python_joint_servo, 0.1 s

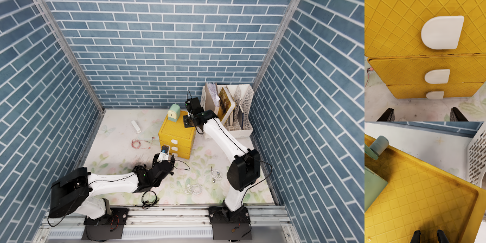R joints 27 102 98 -47 9 12, 434 -115 237, 62 14 -77, 21 -98 -1, 17. L joints -65 87 41 11 -44 -23, 265 11 142, 88 -24 -41, -28 -96 -5, 55. Camera -117 -51 891, 64 -2 -77, -1 -100 2
right.servo_j([0.479, 1.772, 1.706, -0.821, 0.159, 0.203])
right.gripper.move(0.017)
left.servo_j([-1.140, 1.518, 0.718, 0.194, -0.775, -0.398])
left.gripper.move(0.055)

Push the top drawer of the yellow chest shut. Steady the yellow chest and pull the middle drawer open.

right.servo_j([0.481, 1.779, 1.684, -0.894, 0.149, 0.213])
right.gripper.move(0.015)
left.servo_j([-1.160, 1.529, 0.695, 0.293, -0.773, -0.407])
left.gripper.move(0.056)
